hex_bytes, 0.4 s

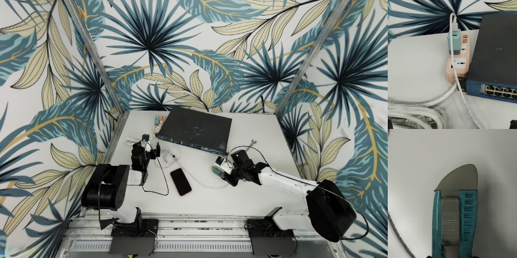R 178 815 342, -41 87 27, 56 1 83, 31. L -235 763 505, 0 30 96, 99 11 -3, 92. Camera 875, 2 78 63, 100 -2 0

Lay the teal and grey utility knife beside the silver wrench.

7A990B7927897E78E9BCB7E385B7B282A72C7B2000
